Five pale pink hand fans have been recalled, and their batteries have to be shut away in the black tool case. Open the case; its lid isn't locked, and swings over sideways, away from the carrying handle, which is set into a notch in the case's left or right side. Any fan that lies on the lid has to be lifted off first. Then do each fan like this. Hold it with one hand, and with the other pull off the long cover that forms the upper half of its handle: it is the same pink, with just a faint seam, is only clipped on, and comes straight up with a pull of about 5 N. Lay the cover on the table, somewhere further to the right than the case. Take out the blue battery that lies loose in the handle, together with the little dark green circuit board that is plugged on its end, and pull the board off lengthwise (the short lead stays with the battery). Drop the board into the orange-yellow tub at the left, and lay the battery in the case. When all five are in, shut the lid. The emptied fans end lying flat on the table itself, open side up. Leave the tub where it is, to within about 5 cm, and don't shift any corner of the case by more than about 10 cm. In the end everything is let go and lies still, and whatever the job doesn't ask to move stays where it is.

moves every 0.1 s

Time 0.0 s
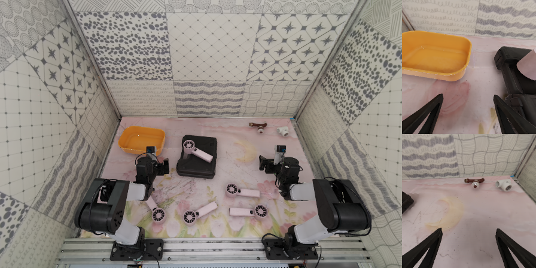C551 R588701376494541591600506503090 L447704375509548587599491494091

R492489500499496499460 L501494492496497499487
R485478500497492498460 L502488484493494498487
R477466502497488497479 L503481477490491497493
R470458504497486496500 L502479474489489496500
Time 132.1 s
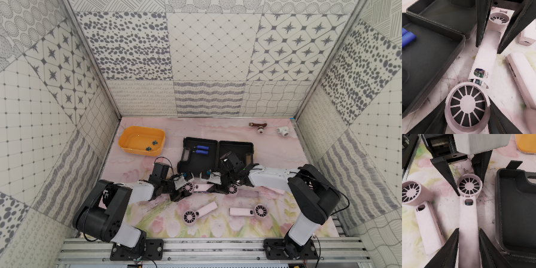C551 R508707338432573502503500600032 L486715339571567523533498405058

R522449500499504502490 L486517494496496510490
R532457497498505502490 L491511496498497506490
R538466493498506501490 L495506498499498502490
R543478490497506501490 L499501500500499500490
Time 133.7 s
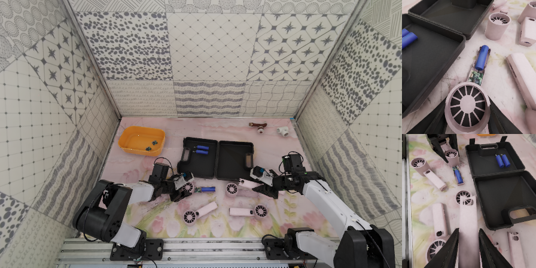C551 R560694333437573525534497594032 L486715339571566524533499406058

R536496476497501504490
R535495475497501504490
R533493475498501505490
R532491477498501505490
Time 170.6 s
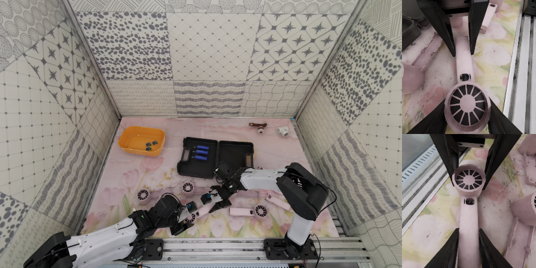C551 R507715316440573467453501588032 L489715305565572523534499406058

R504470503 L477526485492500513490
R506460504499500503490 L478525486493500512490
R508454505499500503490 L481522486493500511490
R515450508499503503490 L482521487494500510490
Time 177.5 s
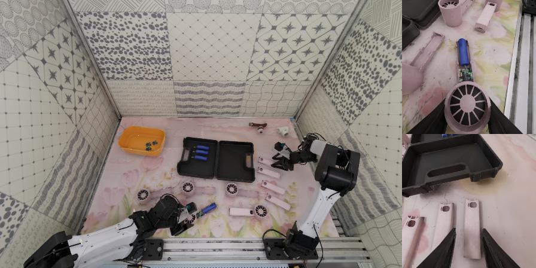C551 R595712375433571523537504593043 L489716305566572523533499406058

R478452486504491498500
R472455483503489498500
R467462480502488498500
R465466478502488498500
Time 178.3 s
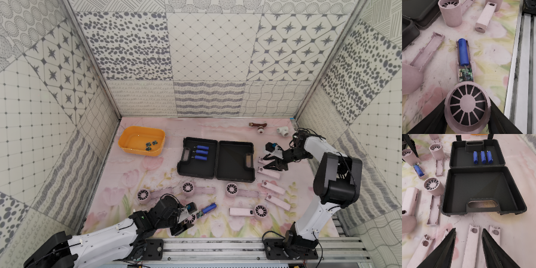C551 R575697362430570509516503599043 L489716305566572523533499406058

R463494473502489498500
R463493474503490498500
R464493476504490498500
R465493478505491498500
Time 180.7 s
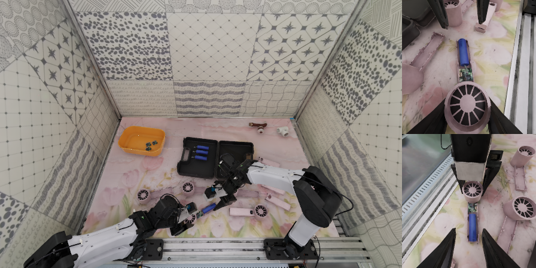C551 R510703316440571463452505588043 L489716305566572523533499406058

R490525505506500502500
R492524504505501502500
R492517504505501502500
R492513504505501502500
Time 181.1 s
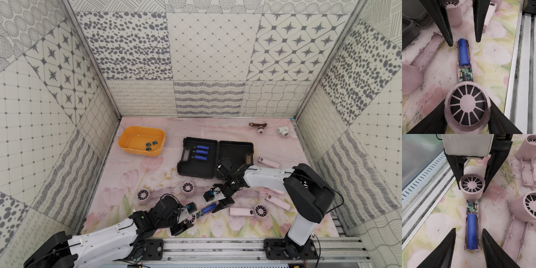C551 R510710316439571464452504588043 L489716305566572523533500406058

R492511504505501502500
R494512503505501501500
R495512502504500500500
R495511502504500500500
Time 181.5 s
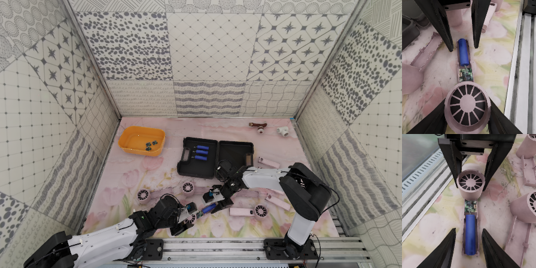C551 R509714316439571464453503588043 L489716305566572523533500406058

R495510502504500501500
R495510502504501501500
R495510501504501501500
R495507501504500500500
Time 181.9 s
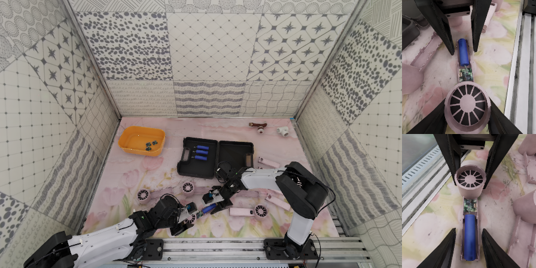C551 R509716316439571465453503588043 L489716305566572523533500406058

R496504501504500500500
R496502502504500500500
R496501503504501501500
R496501502504501501500
R496501502504501500500
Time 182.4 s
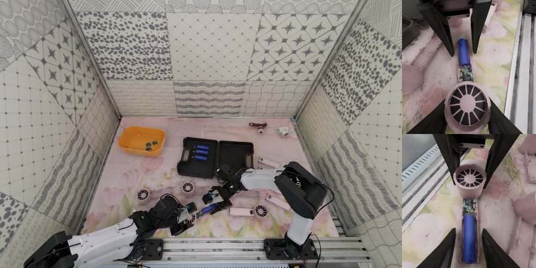C551 R508717316439571465453502588043 L489716305566572523533500406058

R497501501
R498499502
R500499502
R500498501
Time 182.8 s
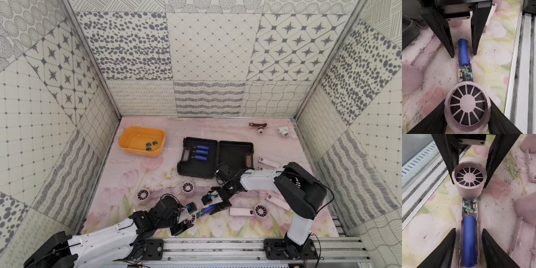C551 R508718316439572467453501588043 L489716305566572523533500406058

R500498500
R500497500
R500497500
R500497500
R499497500
R499497500
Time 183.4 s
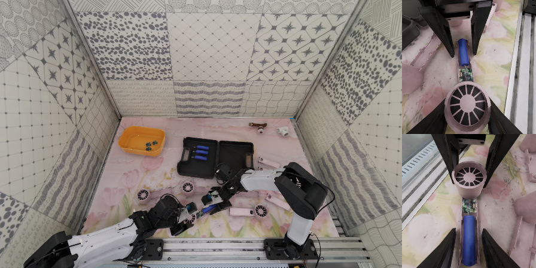C551 R508718316439572467453501588043 L489716305566572523533500406058

hold
hold
hold
hold
R500500500500499501464
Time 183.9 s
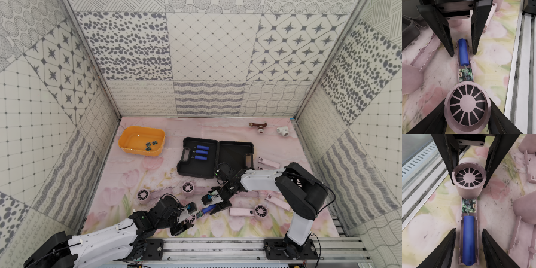C551 R508717316439572467453500588034 L489716305566572523533500406058

R499500500500499501464
R499499500500499501482
R500500500499500501490
R499499500499500501490
R499499500499500501490
R500496500
R500492500
R499483500
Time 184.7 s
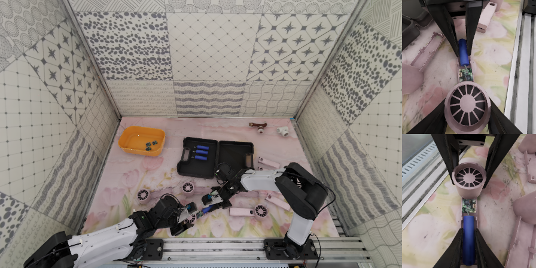C551 R508717316439572467453501588018 L489715305566572523533499406058

R499474501
R499464502
R500460502
R504460502
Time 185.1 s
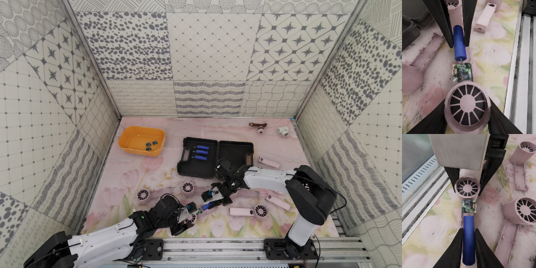C551 R507707317438572468453499588018 L489715305566571523533499406058

R507462501
R501473505 L500500501500500500521
R494483510497502501490 L500500501500500500521
R486491515497503503490 L497488499500500500516
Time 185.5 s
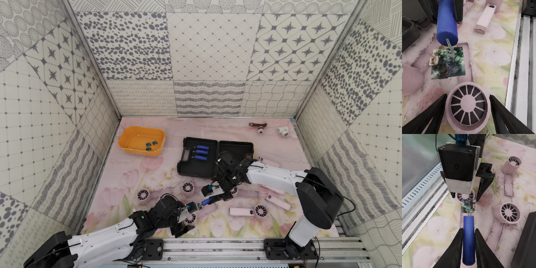C551 R506698319437571469453497588018 L490715305566571523533500406077

R483497517496504503490 L493476498
R481499519495504503490 L488466495
R480498520495505503490 L482466491497501504500
R484497517496504503490 L480483486494502507500
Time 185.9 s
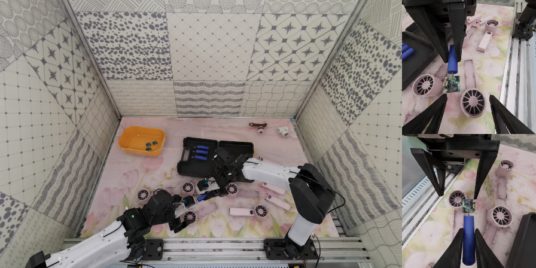C551 R501698323435569468455499589018 L489698308571564529535503407077

R483497518497505504490 L475501493493503508500
R481498520496505504490 L472510503493504506500
R477498523496505505490 L470507513495505502500
R475497525496506505490 L476499514497509498500
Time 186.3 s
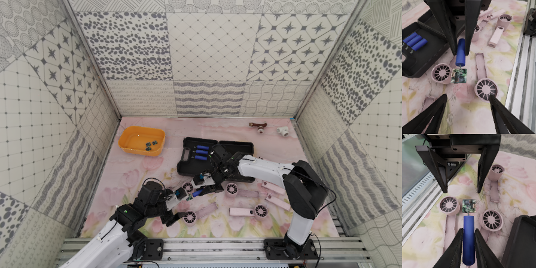C551 R496697327431566469458499591018 L479698315566568532542502409077

R476497525496506505490 L483494512499513495500
R476496525496506505490 L487492510500516493500
R476497525497506505490 L488491511501516492500
R477497525497506505490 L488489512502515491500
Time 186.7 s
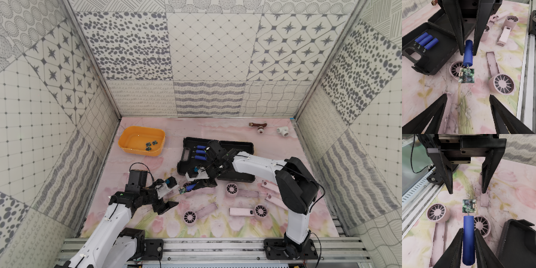C551 R489695334427562471463499593018 L471696325569566530539501408077

R477497525497506505490 L488488513502514490500
R476497525496505506490 L488487513502512490500
R476497526496505506490 L488486513502511489473
R476498526496505506490 L489486513502510489473
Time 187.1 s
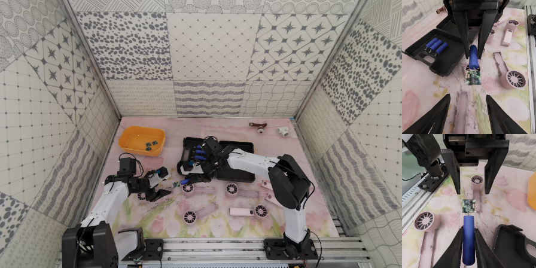C551 R483694339423558473467499594018 L464693335573562528534502406058

R483499520497504504490 L496490503500509490485
R484499518498504504490 L497491501499508490500
R485499517498504504490 L497491501498507490500
R484499518498504504490 L495491504496505490500
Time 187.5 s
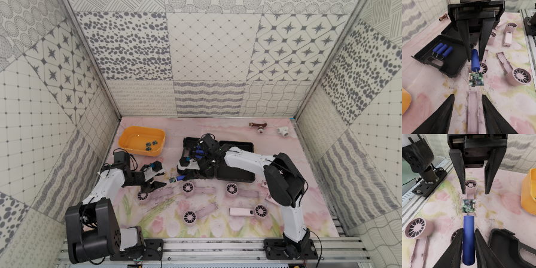C551 R479693343421556475470500595018 L459691341577558526529505404051

R487501515498503503490 L500493498496504491500
R489501514498503503490 L502493494496504491500
R490501513498503503490 L502494493495503491500
R489501513499503503490 L501494497494502491500
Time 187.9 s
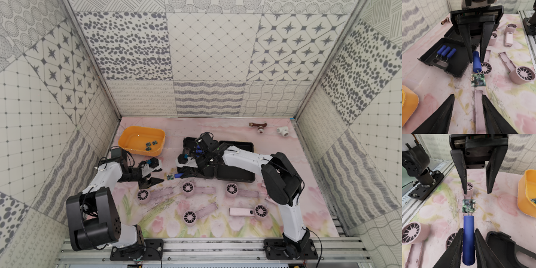C551 R476692346419554476472501596018 L457689344578557526527507404051

R490502513499502502490 L501495496494502491500
R490502512499502502490 L502495495494502491500
R491502512499502502490 L502495494494502491500
R492503511499502502490 L503494495494501491500
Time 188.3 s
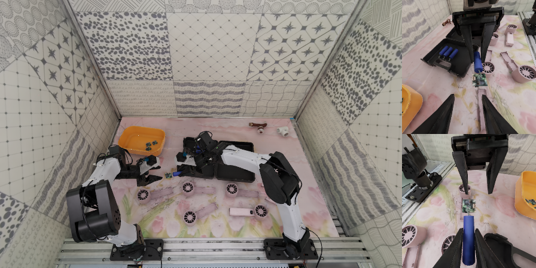C551 R474692347419553477473501596018 L455689347579555525526507404051

R492504511 L504494493494501491500
R493503510 L505495491493501491500
R494503508 L506497490493501492500
R495503508 L507497489493500492500
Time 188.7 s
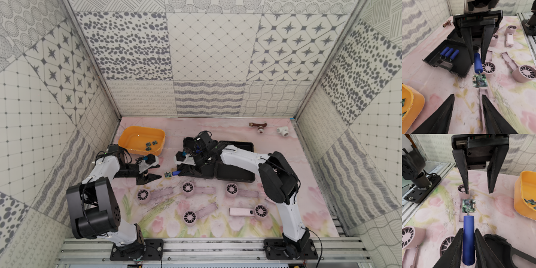C551 R474692348418553477473501596018 L455688348580555525525507403051

R495503508 L507497489493500492500
R495503508 L507497489493500492500
R496503506 L506498490493500493500
R498502504 L504499491494500495500
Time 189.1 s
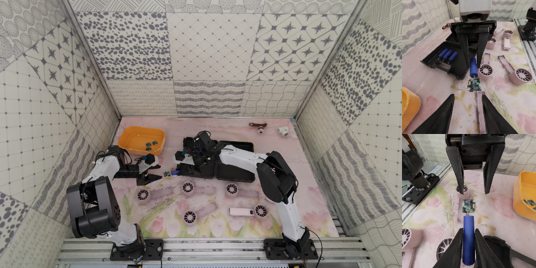C551 R473693349418552477474501596018 L456687346583551523525503403051

R499500502 L503500493496500497500
R500499502 L502501496
L501502497
L500502498
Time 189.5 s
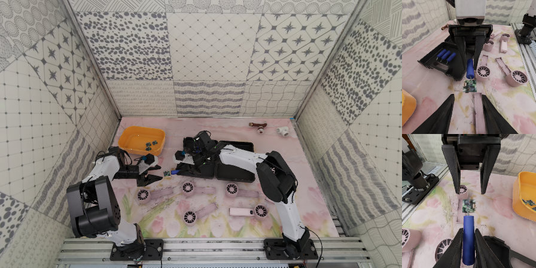C551 R472693350417551477474501597018 L456687345584550522525500403051

L500502499
hold
hold
L505504501
L510506502
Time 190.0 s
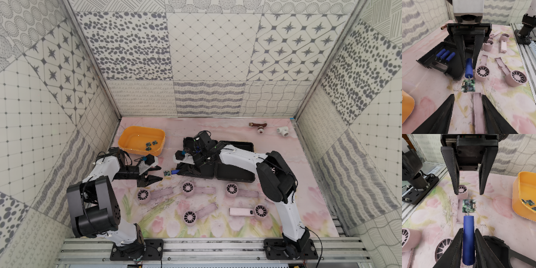C551 R472693350417551477474501597018 L457688344584550521525499403051

L512507504
L511503506
L509500507
L508498508503499501500
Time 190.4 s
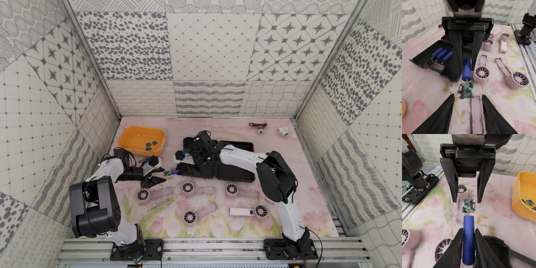C551 R472693350417551477474501597018 L460691344584550520525497403051

L509498507503499501500
L509497507503499501500
L509498507503499501500
L506496507503499501500
